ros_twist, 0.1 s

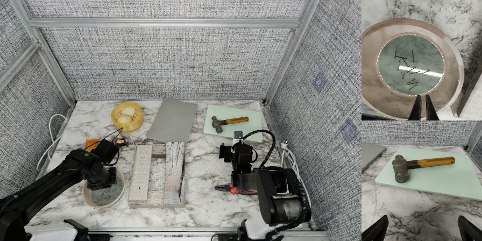R 386 -307 74, 90 -7 -42, -6 -100 5, 92. L 200 228 83, 13 4 -99, 21 -98 -1, 4. Camera -131 -64 872, 64 0 -77, 0 -100 0

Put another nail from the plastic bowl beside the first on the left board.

right_twist: {linear: {x: 0.000, y: 0.000, z: 0.000}, angular: {x: 0.00, y: 0.00, z: 0.00}}
right_gripper: {position: 0.092}
left_twist: {linear: {x: -0.008, y: -0.007, z: -0.066}, angular: {x: -0.02, y: -0.04, z: -1.46}}
left_gripper: {position: 0.018}
